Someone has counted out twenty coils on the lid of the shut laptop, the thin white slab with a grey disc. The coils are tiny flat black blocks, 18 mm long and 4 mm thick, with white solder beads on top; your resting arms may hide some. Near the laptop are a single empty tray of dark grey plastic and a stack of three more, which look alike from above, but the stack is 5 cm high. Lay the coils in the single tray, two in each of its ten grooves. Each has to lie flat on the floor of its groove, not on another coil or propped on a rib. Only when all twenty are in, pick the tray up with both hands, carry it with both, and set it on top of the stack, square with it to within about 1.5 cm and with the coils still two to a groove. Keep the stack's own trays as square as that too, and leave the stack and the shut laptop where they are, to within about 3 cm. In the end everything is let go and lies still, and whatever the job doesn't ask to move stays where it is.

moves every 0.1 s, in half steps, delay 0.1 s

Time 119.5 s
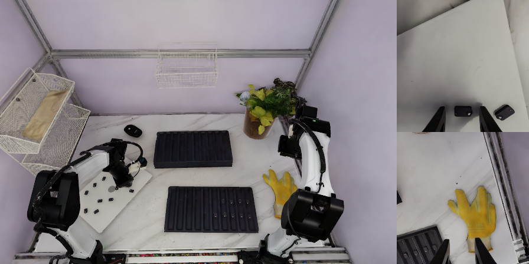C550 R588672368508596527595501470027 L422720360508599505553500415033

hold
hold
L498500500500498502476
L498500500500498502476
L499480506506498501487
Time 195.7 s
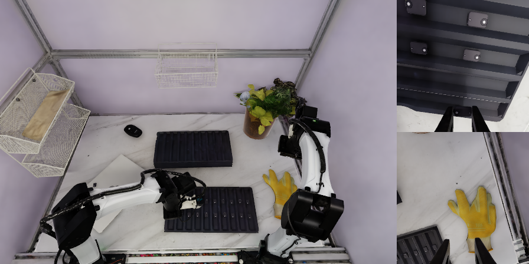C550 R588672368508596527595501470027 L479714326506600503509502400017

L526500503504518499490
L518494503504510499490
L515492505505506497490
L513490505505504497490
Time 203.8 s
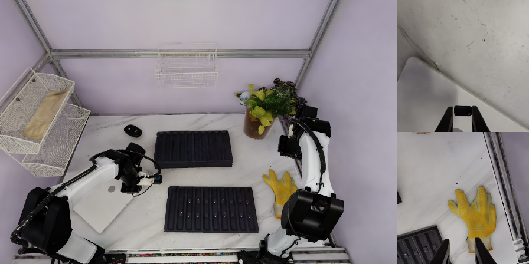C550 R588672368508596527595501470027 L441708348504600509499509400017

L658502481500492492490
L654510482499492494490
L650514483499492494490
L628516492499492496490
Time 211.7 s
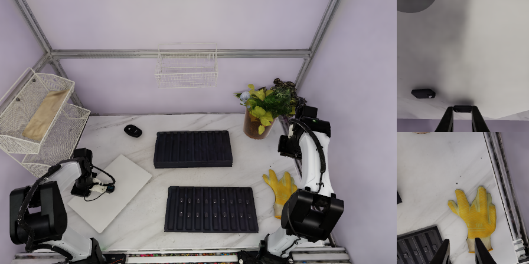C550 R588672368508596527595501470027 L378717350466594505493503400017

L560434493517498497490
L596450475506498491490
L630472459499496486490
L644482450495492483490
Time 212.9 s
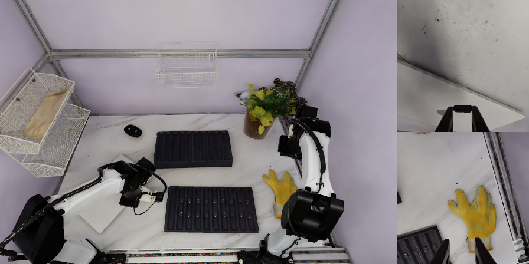C550 R588672368508596527595501470027 L438709336481598510488508401017

L651506457493478484490
L646508460495480485490
L624512467494482487490
L607514471496484489490
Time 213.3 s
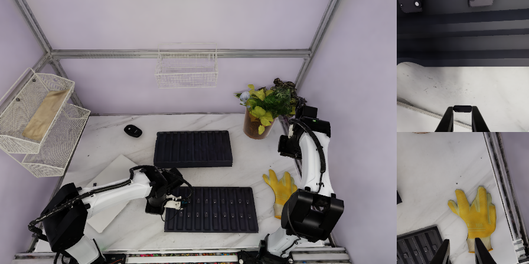C550 R588672368508596527595501470027 L461712330486599507491506401017

L576512484498484491490
L555508490500488492490
L533500496499490494490
L524494501501494494490
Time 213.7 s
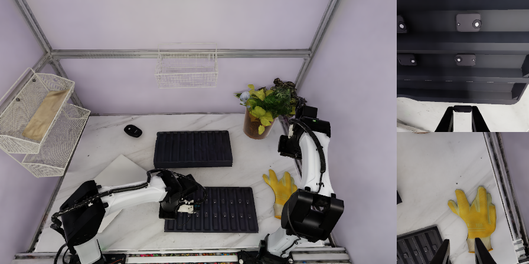C550 R588672368508596527595501470027 L471715326487599504496504400017

L522492502501496494490
L520492500501496494490
L520492500501498494490
L520492500
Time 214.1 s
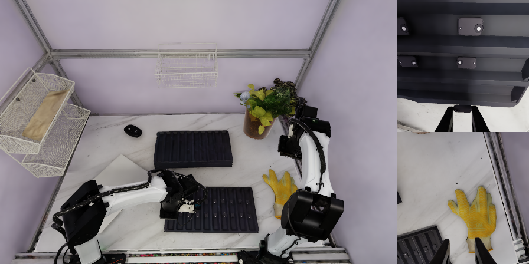C550 R588672368508596527595501470027 L471715327488599504497504400017

L516494501
L510498500
hold
hold
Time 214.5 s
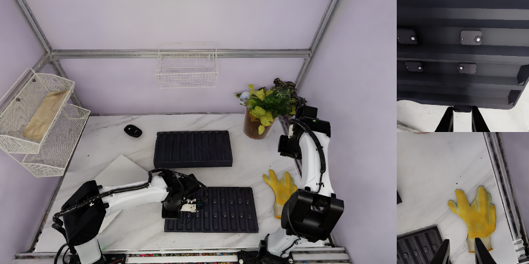C550 R588672368508596527595501470027 L474714327490599505498505400017

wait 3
L496512499497500504490
L491524496494500509490
L489532496492500513490
L489534496492500513490
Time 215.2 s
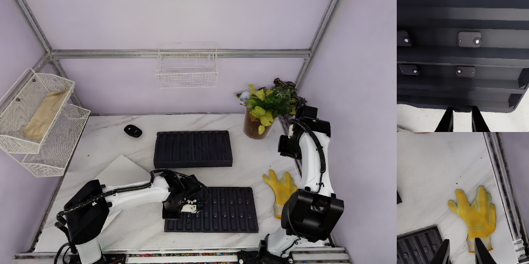C550 R588672368508596527595501470027 L473716326487599503498503400017

L491524496494500509490
L491516496497500507490
L492506499
L492504499
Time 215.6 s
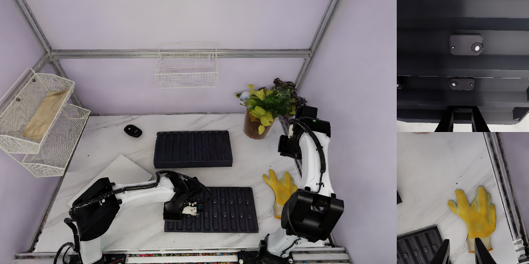C550 R588672368508596527595501470027 L473720326483599500498500400017

L492502499500500502514
L494500499500500502511
L500478502503500494508
L505456505508500487500
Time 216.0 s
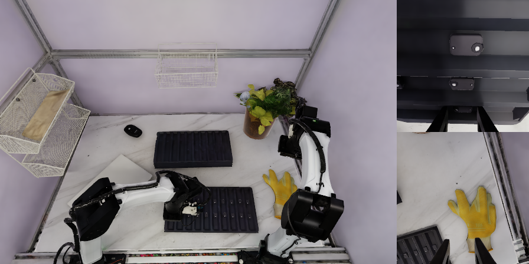C550 R588672368508596527595501470027 L473720326483599500498500400028

L493430513512500482507
L484408517517498477507
L438414527513498484500
L390432534507496497500
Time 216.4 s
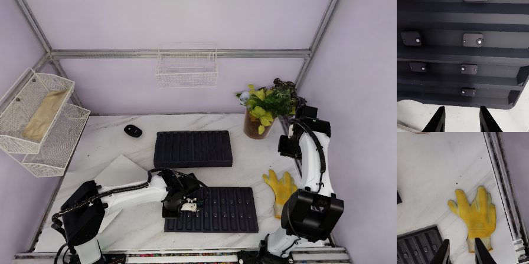C550 R588672368508596527595501470027 L474711328494600507499507400034

L340468541500496510500
L317490541497498518500
L313504540497502518500
L317506543499506516500
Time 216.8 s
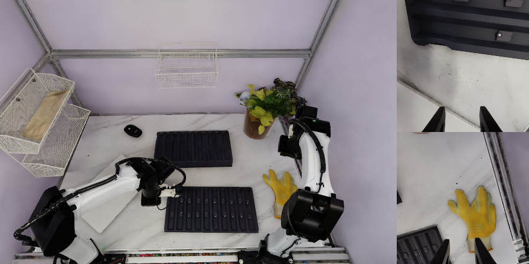C550 R588672368508596527595501470027 L452705337494599508508508401034

L322510546501510514500
L328512549502512513500
L333514552502512513500
L333514554502512511500
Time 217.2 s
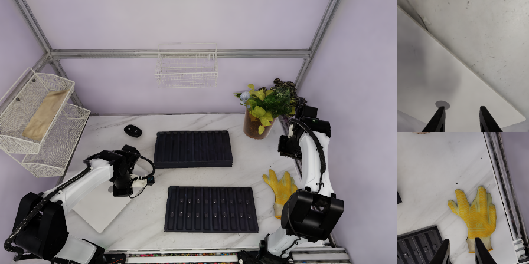C550 R588672368508596527595501470027 L423706346488599506514508401034

L339520553500514510500
L345528554498514510500
L372526553500514510500
L393522551502514509500
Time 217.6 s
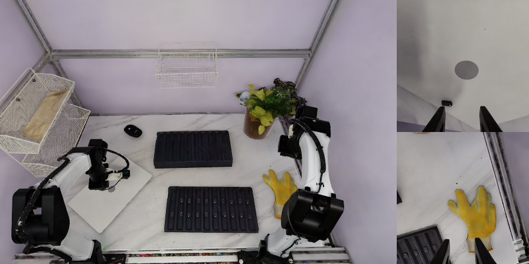C550 R588672368508596527595501470027 L397710353485599504517507402034

L428516535503514507500
L451514523501512504500
L474508509499510504500
L483502505499506504500
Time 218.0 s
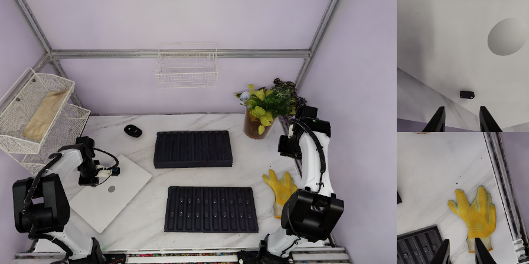C550 R588672368508596527595501470027 L386714359483598505513507401034

L489498502
L490498500
L490498498
L491500496
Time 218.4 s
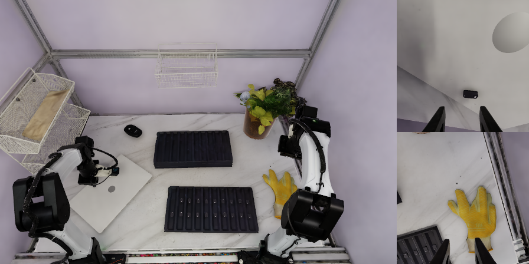C550 R588672368508596527595501470027 L386714360483598506512508401034

L493500497
L494500497
L496500497
hold
